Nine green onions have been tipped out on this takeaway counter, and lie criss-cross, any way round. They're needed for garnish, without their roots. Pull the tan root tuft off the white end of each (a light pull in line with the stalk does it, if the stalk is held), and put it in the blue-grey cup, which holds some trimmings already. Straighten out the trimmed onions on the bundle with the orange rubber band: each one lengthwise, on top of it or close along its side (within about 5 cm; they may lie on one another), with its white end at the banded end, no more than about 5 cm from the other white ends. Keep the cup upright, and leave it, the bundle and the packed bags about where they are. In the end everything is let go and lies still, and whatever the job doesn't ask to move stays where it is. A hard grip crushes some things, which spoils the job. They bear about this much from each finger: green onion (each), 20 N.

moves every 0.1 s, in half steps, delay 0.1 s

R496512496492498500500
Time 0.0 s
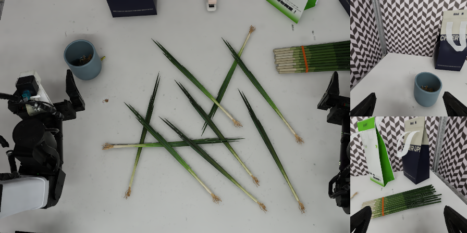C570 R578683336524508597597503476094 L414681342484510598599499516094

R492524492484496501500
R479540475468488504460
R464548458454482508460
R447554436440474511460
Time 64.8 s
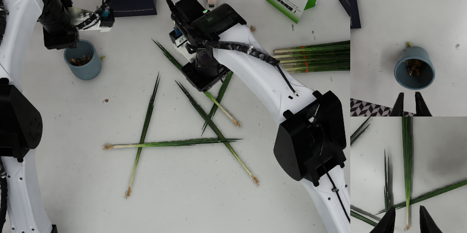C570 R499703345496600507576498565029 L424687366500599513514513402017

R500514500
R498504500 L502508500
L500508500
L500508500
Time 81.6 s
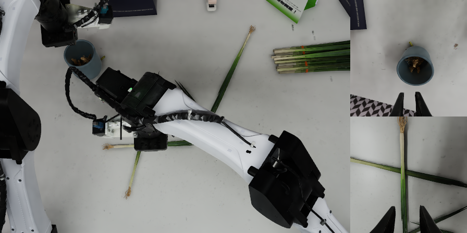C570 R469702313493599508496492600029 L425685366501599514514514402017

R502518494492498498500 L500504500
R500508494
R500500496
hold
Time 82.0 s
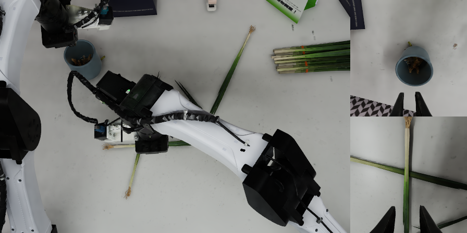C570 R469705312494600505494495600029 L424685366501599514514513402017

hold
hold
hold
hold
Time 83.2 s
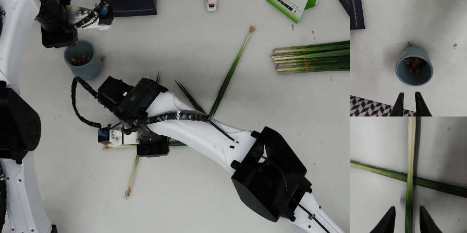C570 R470714311500600500495500600029 L424685365501599514514513402017

R494520504
R494514504
R496520502500504498500
R498518502500504498479
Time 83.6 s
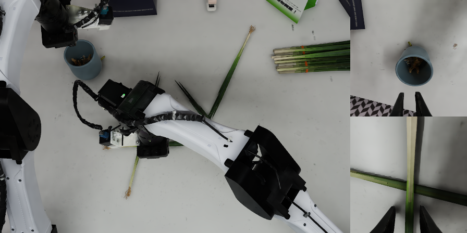C570 R470716311501600499496501600029 L424685365501599514514513402017

R498520502500504498479
R500518500500504496490
R500516498
R500488498502504502500 L510500500502502496500
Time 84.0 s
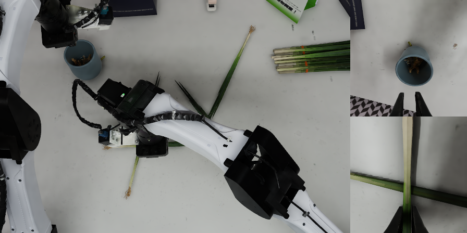C570 R470716312501600499496501600008 L424685366501599514514513402017

R500460500506504506500 L518500499502502492500
R502432506509504514500 L553494487505500474540
R504404510511502520500 L587484474508500456540
R531398529511496523500 L626466454513498437522
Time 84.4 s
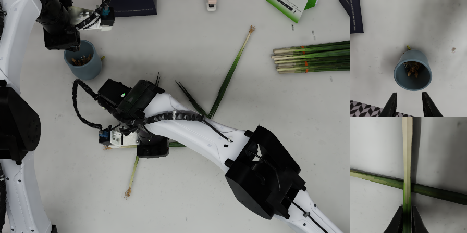C570 R470716311501600499496501600008 L426687365504599513514512402036

R556406547507492526500 L658438446522498423500
R603424565501484522500 L676424446528496413500
R630438576497476520500 L680422447532494408500
R644440575495468520500 L678428449532492406500
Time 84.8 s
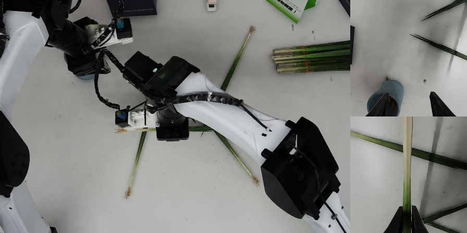C570 R483703319492600499495501600008 L447685351537592515520508402057

R642436571495464522500 L676428452532490406500
R635434562495460520500 L670422454532488408500
R631434552495458520500 L664414458534486408500
R600438543499462518500 L633424466524486423500
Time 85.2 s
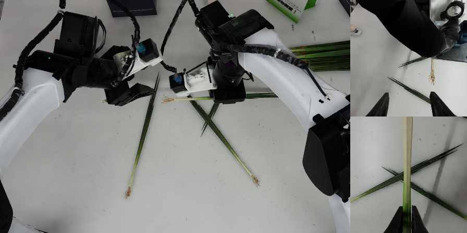C570 R508697335483598494486503599008 L472683337568569524528506404057

R574454535501466514500 L605434475517486437500
R539482510496472508500 L580448500510490457500
R510504492492478504500 L569466513505496472500
R497510482490486502500 L563480527503502484482
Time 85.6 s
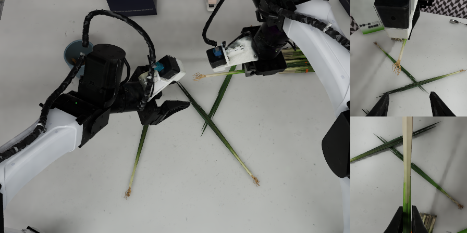C570 R522689344477597496475498597008 L488680330582550529533501406057

R495504484494492502500 L564502531500506492482
R494500490496494502500 L547498526504504494490
R494498490 L529488517508502494500
R496498490 L515480511510500494500
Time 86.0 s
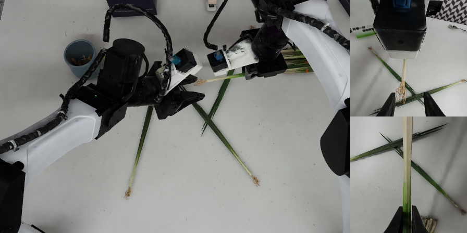C570 R522690343477597493470500596008 L496683332583549525531496405040

R496500492 L513478511510500494500
R496500494 L511480512508500494500
R496500496 L511480512508500494500
L511480512508500494500
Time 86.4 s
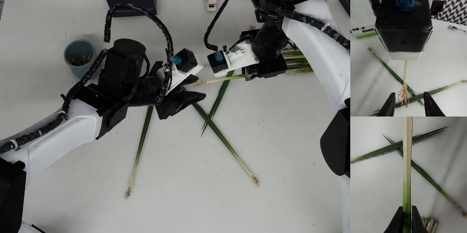C570 R522689342476597492470501595008 L496682332584549525531497405040

L510482510508500496500
L508490506506500498500
L504496502
hold
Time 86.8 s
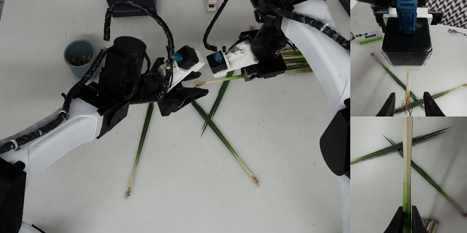C570 R521689342476597491469501595008 L498680334585546527530499405040

hold
hold
L498504500
L498504500
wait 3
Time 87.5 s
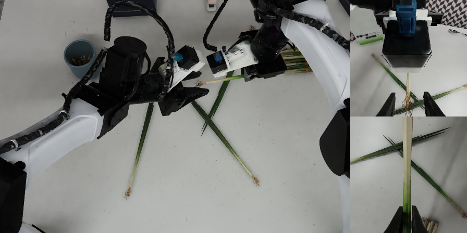C570 R521689342476597491469501595008 L498680334585546527531500405040

hold
L498502498498502500470
L500502498498502500470
L500502498498502500484
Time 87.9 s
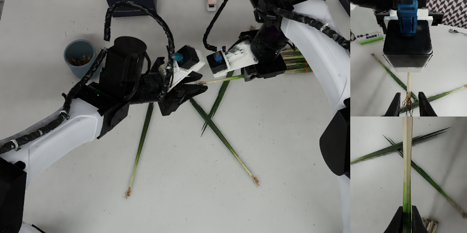C570 R521689342476597491469501595008 L498680334585546528531500405020

hold
hold
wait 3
R502500502 L500500496
L498500494
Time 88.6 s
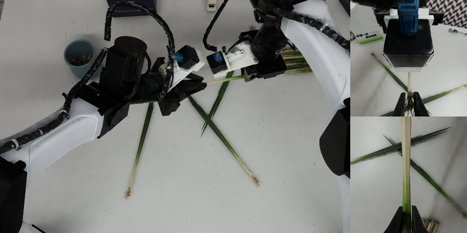C570 R522689342476597491469501595008 L498680334584546527531499405013

R510504506 L483496489
R518506507 L469492481
R529510513504502498500 L459492480496502502500
R537514518504502494500 L451494478494500506500
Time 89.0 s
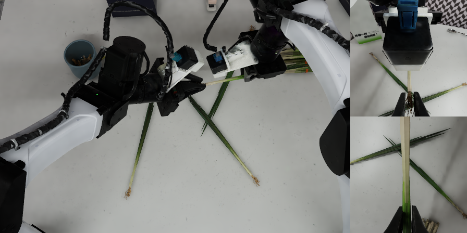C570 R521689341475596491469501595008 L497680333585546526530498405013

R574522539509508486500 L431504487489502521500
R601526553515512479500 L416516494484504533500
R636536572517518471500 L379516520484508553500
R660546582518522465500 L352514537487512569500
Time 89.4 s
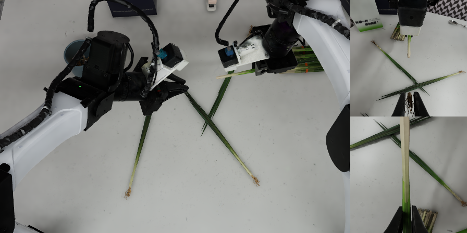C570 R530691347479598496474498597008 L486680334580556523531495405013

R670550586516524461500 L330530546486516583500
R670546588518524461500 L316550539480516593500
R642540581518520465500 L307556531479518597500
R615534571517516471500 L303550529479518599500
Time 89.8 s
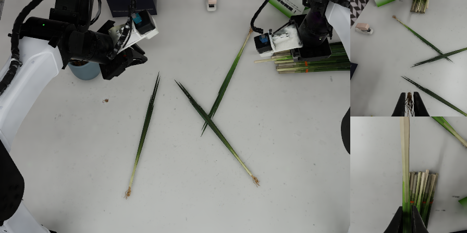C570 R555699359494600504488495599008 L463679351558579522529505404013

R574536549513508479500 L307540531482516595500
R545540530509502486500 L311532533484514593500
R525536511504500490500 L345526525486512577500
R518534501500500492500 L373522520487510563500
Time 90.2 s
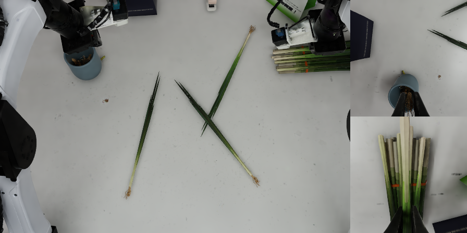C570 R565704366502600510493490599008 L438683364522596519521515403013

R516520501500500494500 L418516500488508543500
R516516499500500494500 L449510490489506529500
R516514497498500494500 L469506481491502518500
R516514495498500494500 L477504485493500512500
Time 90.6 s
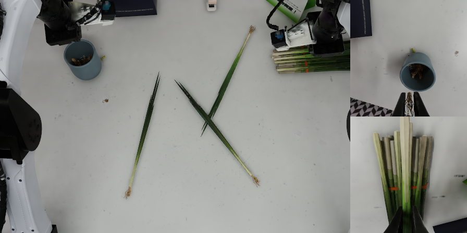C570 R565706366503599510493490599008 L427685367505598517515516402013

R516512495498500494500 L481506485492500510500
R516512495498500494500 L483506487494500508500
R512510497 L485506487494500508500
R508506500 L485506489494500508500
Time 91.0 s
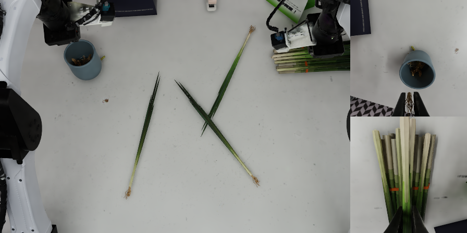C570 R566707366504599510493491599008 L426684367503599516514516402013

R506504500 L487506489494500506500
R504504498 L490504490494500504500
L494504492
L496504496
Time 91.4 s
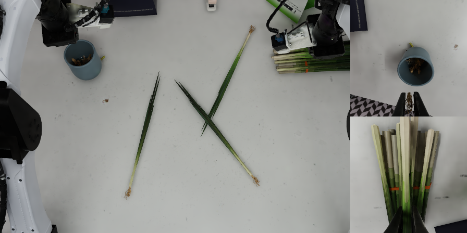C570 R567708365505599509492491599008 L425685366501599515513514402013

hold
hold
hold
hold
hold
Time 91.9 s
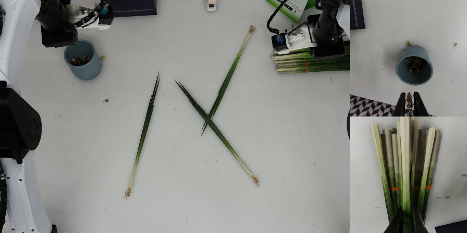C570 R567708365505599509492491599008 L424685366500599514513513402013

hold
hold
R500498500500500500510 L502504502
R500498500500500500510 L502512502498500500500
R500498500500500500507 L502540500492500500500
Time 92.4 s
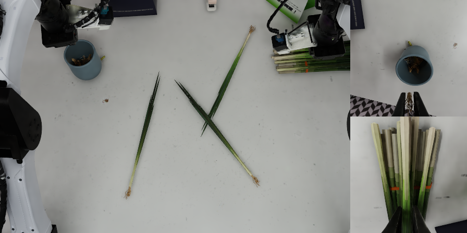C570 R567708365505599509492491599014 L424685366500599513513513402013

R500496502 L502570500484500501500
R500480502504500500500 L502590498478500501500
R500464502508500500500 L502598498478500501500
R494450498510502502500 L502570500484500501500
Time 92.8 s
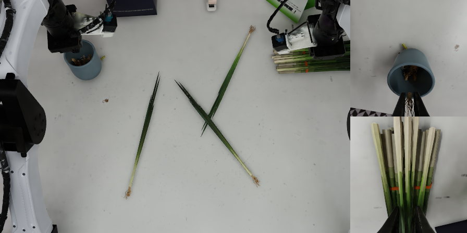C570 R567708365505599509492491599018 L424696365499600504513504401013

R490434494514504501500 L500538502492500500500
R463436470514518503512 L502510506500500500505
R438444449512532507512 L502496508504500500505
R402460417507552512506 L502490508
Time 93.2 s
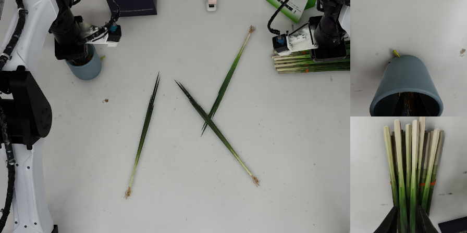C570 R566705361505599509496491600026 L424704364499600497513497401015

R375472402505564516500 L502490508
R365480388505576518500 L502484508506500500500
R365482388507584522500 L502478508508500500500
R365480390509590524500 L500450508514500499500
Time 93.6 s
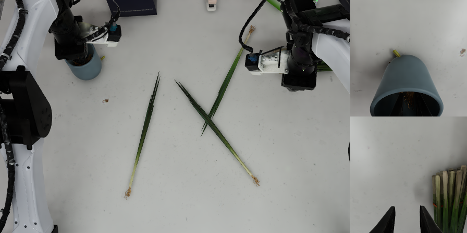C570 R548705342504600504521495598030 L424704364499600497513497401017

R365482392511592525500 L500420508522500499500
R367484394511592527500 L502392508528500497500
R367486394511592527500 L502370508534500496500
R390486413511584525500 L502388506528500497500
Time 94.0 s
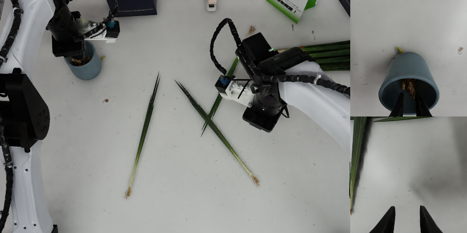C570 R528706320500600503555497584030 L424698365499600503513503401017

R409484432511574521500 L502420502520500499500
R442482465509556518500 L502454500512500499500
R463480488509540516500 L502468498508500500500
R480480503509526512500 L502468498508500500500
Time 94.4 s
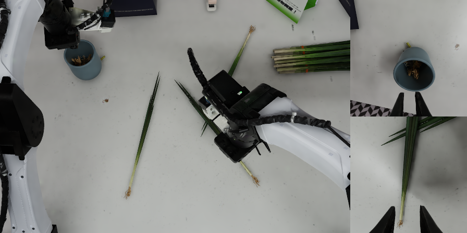C570 R515707307497600506576499565030 L424689366500599511513511401017

R486480505508516510500 L502468498508500500500
R488478507508510510500 L502470498508500500500
R490478504508506508500 L502470496508500500500
R490478504506504508500 L502472498506500500500
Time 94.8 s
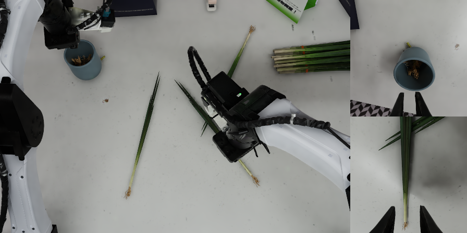C570 R515707308496600506581499559030 L424688366500599511513511402017

R490478504506504508500 L500478500
R490482504506504508500 L500490502
R492488502504502506500
R494496500
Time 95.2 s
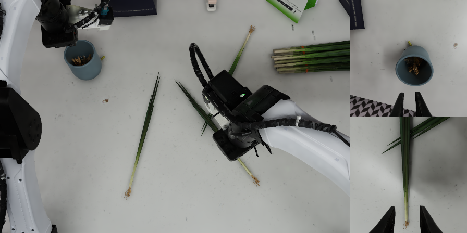C570 R514705308494599509582500557030 L424686366500599513513513402017

R496502498
hold
hold
L500504498
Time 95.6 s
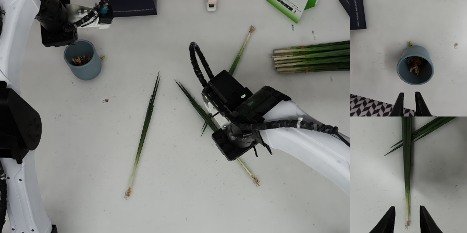C570 R513704308493599510582500557030 L424685366500599514513514402017

L500504500
L500504500
L500504500
L500506500
L500506500
L500506500
L500506500
L500506500
L500506500
L500506500
L500506500
L500506500
L500504500
hold
